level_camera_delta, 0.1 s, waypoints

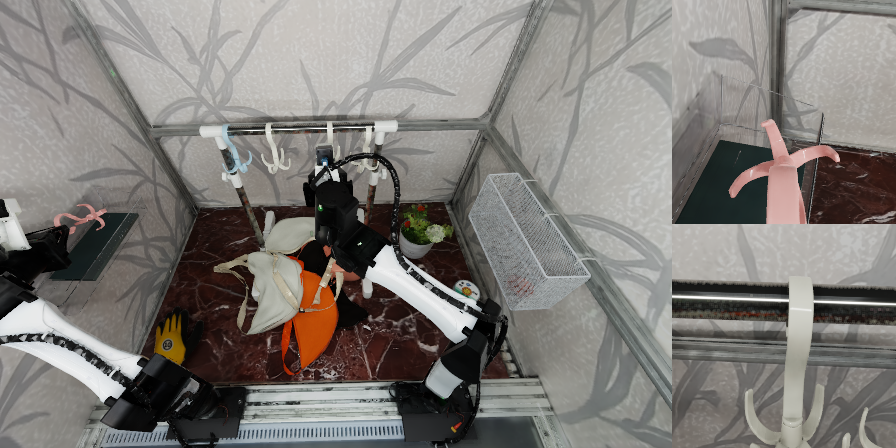R -24 398 506, -4 -7 100, 100 -4 3, 34. L -566 426 346, -18 26 95, 98 -3 19, 9. Camera 897, -1 76 65, 100 1 0

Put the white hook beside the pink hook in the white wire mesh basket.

R502492499502501503501 L479497496501493502491
